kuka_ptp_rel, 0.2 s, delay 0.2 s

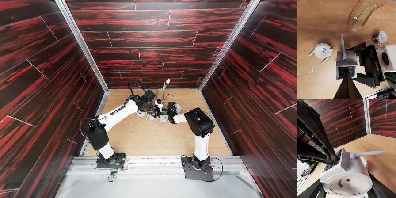R joints 27 119 53 60 -58 16, 346 36 134, 8 99 -7, 93 -10 -36, 72. L joints -41 99 88 -52 -6 -38, 334 45 183, 42 -20 -89, -6 -98 20, 0. Camera -58 26 795, 63 4 -78, 5 -100 -1

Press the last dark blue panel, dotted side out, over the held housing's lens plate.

R: PTP_REL {A1 -0.06, A2 0.06, A3 0.25, A4 -0.35, A5 -0.11, A6 -0.18}
R: GRIP(30.8)
L: PTP_REL {A1 2.27, A2 6.67, A3 9.53, A4 -9.57, A5 5.28, A6 1.91}
